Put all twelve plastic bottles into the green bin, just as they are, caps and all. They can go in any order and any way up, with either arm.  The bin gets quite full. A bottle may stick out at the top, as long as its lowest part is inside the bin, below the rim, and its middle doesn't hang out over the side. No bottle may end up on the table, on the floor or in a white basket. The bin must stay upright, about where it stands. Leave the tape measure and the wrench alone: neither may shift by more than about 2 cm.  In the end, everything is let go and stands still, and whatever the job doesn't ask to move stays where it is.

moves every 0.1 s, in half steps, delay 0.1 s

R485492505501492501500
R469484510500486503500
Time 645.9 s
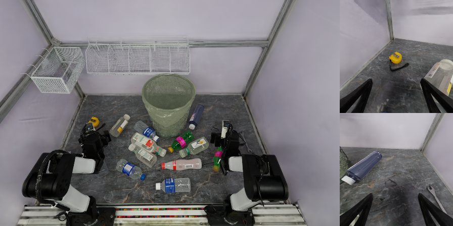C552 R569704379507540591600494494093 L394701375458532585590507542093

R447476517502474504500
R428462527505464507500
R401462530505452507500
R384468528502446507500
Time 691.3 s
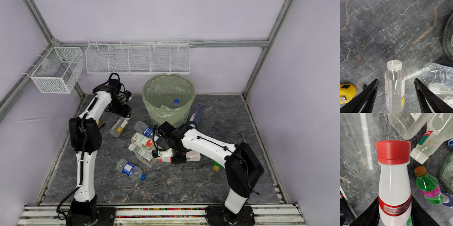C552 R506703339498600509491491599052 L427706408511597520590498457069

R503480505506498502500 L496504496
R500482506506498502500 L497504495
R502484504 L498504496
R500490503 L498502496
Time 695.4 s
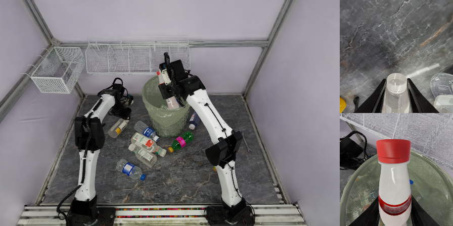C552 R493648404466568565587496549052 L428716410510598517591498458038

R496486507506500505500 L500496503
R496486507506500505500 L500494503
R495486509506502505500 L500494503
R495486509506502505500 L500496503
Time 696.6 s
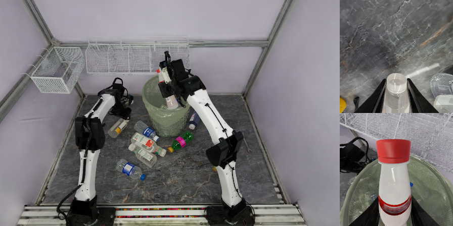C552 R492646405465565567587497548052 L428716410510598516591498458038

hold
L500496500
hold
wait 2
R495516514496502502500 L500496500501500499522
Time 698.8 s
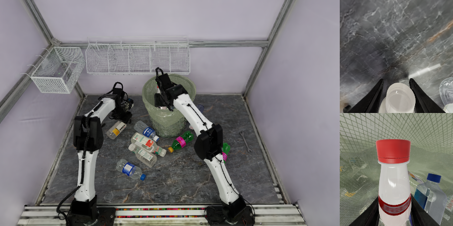C552 R485681411472580553596519522053 L428722408510598518591498458049

R493544502495500493517 L499496501501502501492
R493538502495500493511 L500498500500500500495
R494542500494500492500 L500498500500500500506
R494542498493500493500
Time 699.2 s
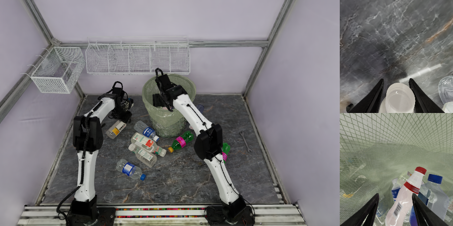C552 R484682412472580553596519522068 L428721409510598519590499457048

R497534497494500495500
R505498494 L501476499
R512464492501500501500 L504456498
R519432488504498504500 L511420496501504499500
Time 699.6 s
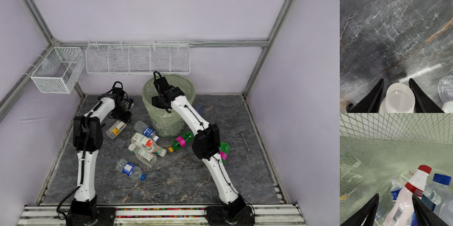C552 R483686412474582551596517521068 L428720408510598518590498457048

R527412481506498505500 L517392496504506498500
R539370468512498508500 L526376486505510497500
R544324456516498512500 L534372474504514496500
R557302441521498516500 L536392465502514494500
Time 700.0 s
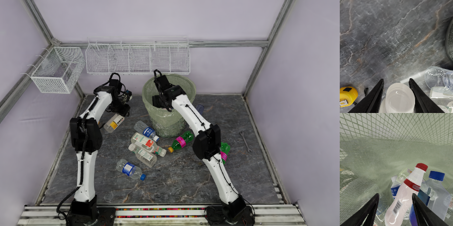C552 R485681409474582551596517521068 L428704411511597524590501456048

R570308431519500514500 L542414462501514493500
R576346423513502512500 L533456465497512495500
R572376428511502512500 L523484477494508495500
R561418437505502510500 L516502488494506498500
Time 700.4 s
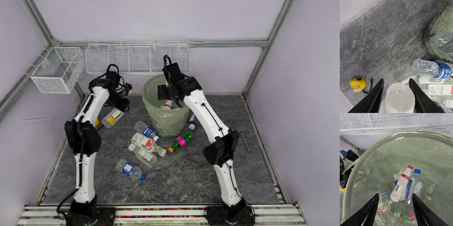C552 R492655402470575560595521522068 L431690407513595527588501452048

R552440447503502508500 L517506493494504498500
R534458468503502508500 L517508496497504497500
R520470480503500505500 L514508499
R512474489503500505500 L513514498
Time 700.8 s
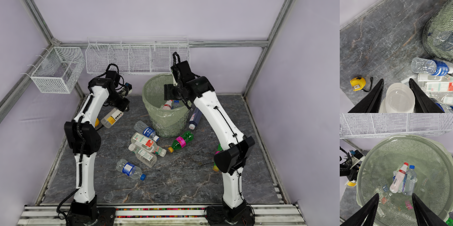C552 R500646393469573561595523521068 L432688406514595526587501451048

R511478491503500505500 L510514498
R511478491503500505500 L506514500
R511478491503500505500 L503512500
R511474494503500505500 L500512500
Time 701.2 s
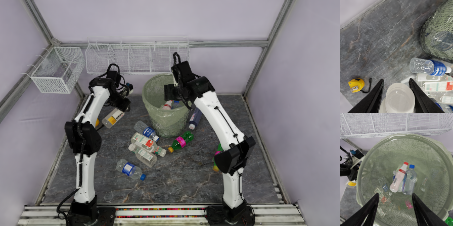C552 R500647393469573561595523521068 L433688406516595526586500450048

R508476497504500504500 L500512500
R504484498 L500512500
R499492499 L500512500
R497496500 L500512500
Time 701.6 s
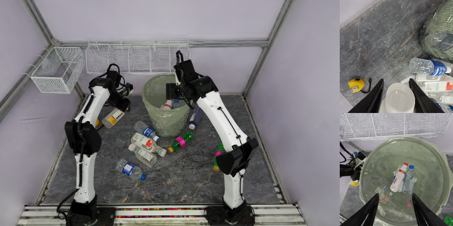C552 R502644392468572562595524521068 L433688406516595526586499450048

R497496500 L499510501
R497496500 L500506503
hold
hold
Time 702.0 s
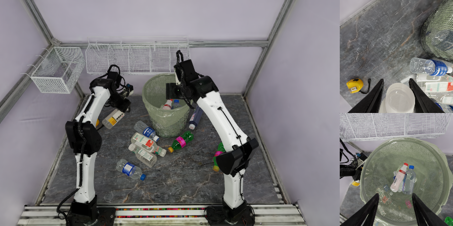C552 R502644392468572562595524521068 L433690406515596525586499450048

L500496503
L499494501
L499494501
L499494501
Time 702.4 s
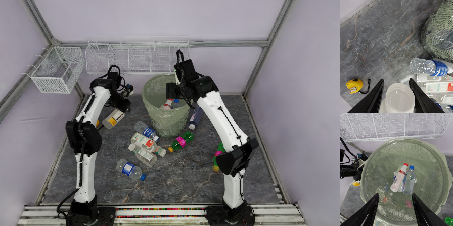C552 R502643392468571562595525521068 L433690406515596524586499449047

L499494501
L499494501500500500506
L500494500
R500500500 L500500500500500500506
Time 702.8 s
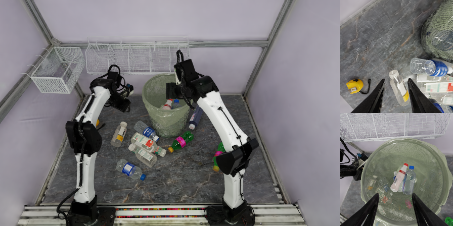C552 R502643392468571562595525521068 L433690406516596525586499449042

L500500500500500500506
hold
R500508500 L500502500500500500506
R500510500
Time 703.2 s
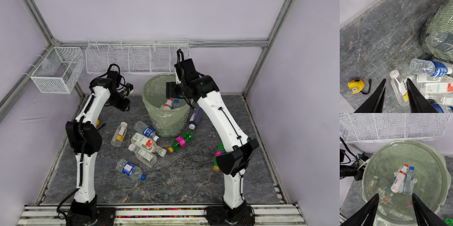C552 R502642392467570563594525521068 L433689407516595526586500449037

R500508500 L500502500500500500506
R500508500
R500508500 L500502500500500500506
R499506501
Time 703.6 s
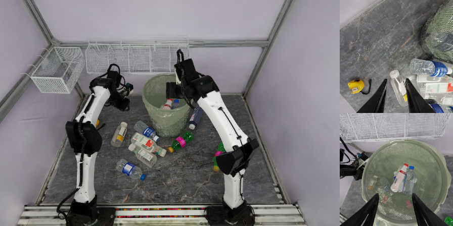C552 R502642392467571563595525521068 L433689407516595526586500449033

R499506501 L500502500500500500506
R499506501
R499506501 L500502497500500500506
R499506501
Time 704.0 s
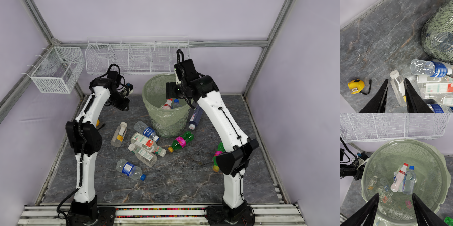C552 R502642392467571563595525521068 L433689407516595526586500449029

R499506501 L500498497500500500506
R500504503 L500488500
R500504503 L500488503503500500506
R499504501 L501488501
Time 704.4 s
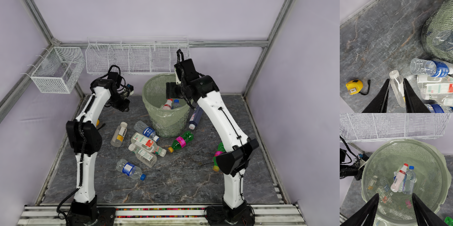C552 R502643392468571562595525521068 L433691406516596525586499449025

L500488503503500500506
L500488503
L500490500501500499506
L500496497
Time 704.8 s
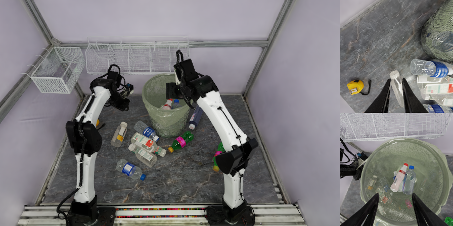C552 R502643392468571562595524521068 L433690407516595526586500449020

L498500496497500500506
hold
L500500497500500500506
L500506497
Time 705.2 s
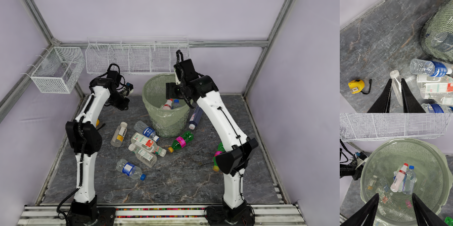C552 R502643392468571562595524521068 L433689407516595526586500449016

L500508497497500500506
hold
L500498503500500500506
hold
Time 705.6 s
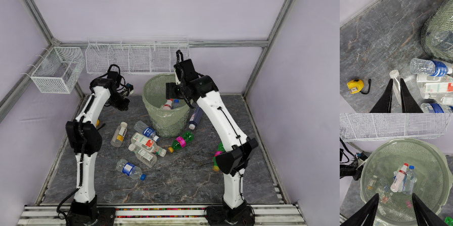C552 R502643392468571562595524521068 L433690406516596525586499449012

L500498503500500500506
L500504500
L501508499497500500506
L500508500
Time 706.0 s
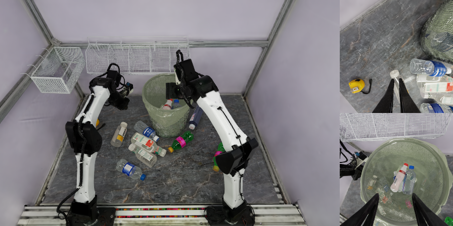C552 R502643392468572562595524521068 L433688407516595526586500449008

L500508500500500500506
L501508501
L500510500500500500506
L501506501
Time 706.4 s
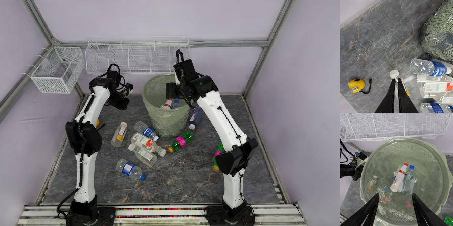C552 R502643392468572562595524521068 L433689406516595526586499449003

L500502503500500500506
hold
L500496503500500500506
L501498501
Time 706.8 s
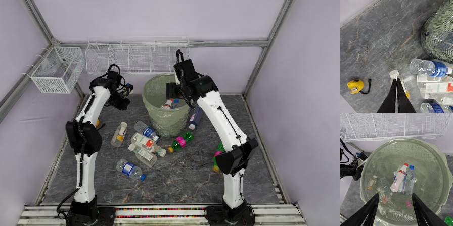C552 R502643392468572562595524521068 L433689407516595525586499449000

L500500500
L500504497
L500504497
R518502489497502500500 L494512489493496502540
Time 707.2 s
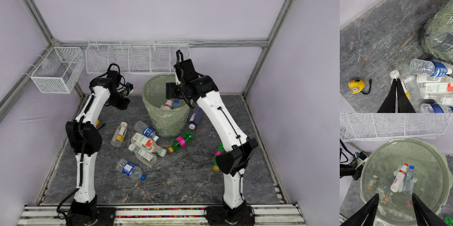C552 R502643392468572562595524521068 L433689407516595526586500449000

R536506478493504499500 L489520479490492502540
R561514458486506498500 L481532464483484504540
R583514448481510497500 L473538452478478507540
R604524434476512494500 L466528448481472510539
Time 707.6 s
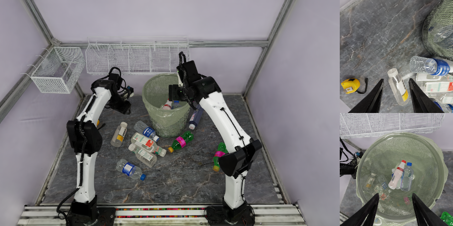C552 R505645390469574560595524519068 L433693404515597520587497450047

R612536428470514495500 L460518443481470512520
R613562427464516492500 L457512443482468514505
R611580430461516492500 L456504447487468515500
R601596437458518493509 L456500453488470513500
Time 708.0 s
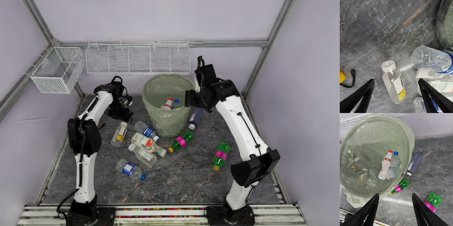C552 R525650380478583551597523505068 L430704395509599505592494461085

R596604443457518491509 L456500456491472513500
R589608451458518493513 L460496464494474513500
R588610452458518493509 L463494467495478512500
R586612454460520494510 L469484481499482510500
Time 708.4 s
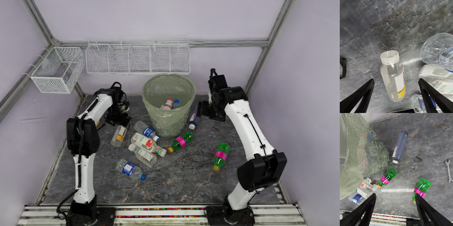C552 R542666373487593534598518488082 L426709388504600496596495472085

R585610455463522494505 L475476489503486508500
R578610457466522494500 L480472493505490507500
R576610463468522493500 L481472494506492505500
R569604470471522493500 L481472494506494505500
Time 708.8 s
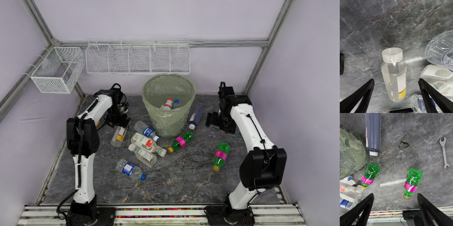C552 R556682366493598516595511471089 L425710387503600495597496475085

R565602472474520493500 L483472493506494505500
R557594475477518493500 L483474495506494505500
R552586474478516491500 L489484498503496503500
R543572479483514493500 L494496498
